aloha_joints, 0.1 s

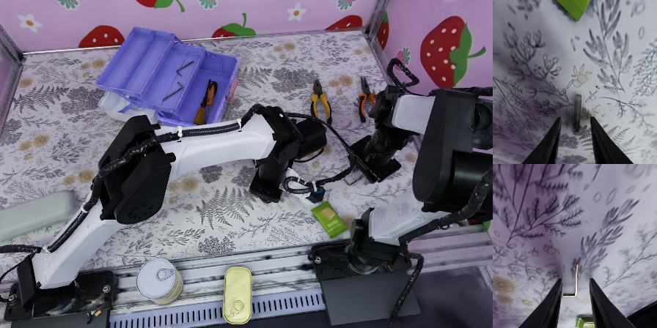R joints -19 84 37 -43 0 44, 194 -373 19, 1 -1 -100, -90 -44 -1, 38. L joints -68 142 121 -68 0 51, 176 -139 20, 1 0 -100, -87 50 0, 39. Camera -132 -45 697, 50 -6 -86, -12 -99 0
[-1.195, 2.476, 2.108, -1.190, -0.004, 0.894, 0.43, -0.327, 1.459, 0.648, -0.751, -0.005, 0.775, 0.41]

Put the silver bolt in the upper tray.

[-1.195, 2.477, 2.113, -1.195, -0.004, 0.894, 0.44, -0.329, 1.466, 0.649, -0.767, -0.004, 0.773, 0.41]
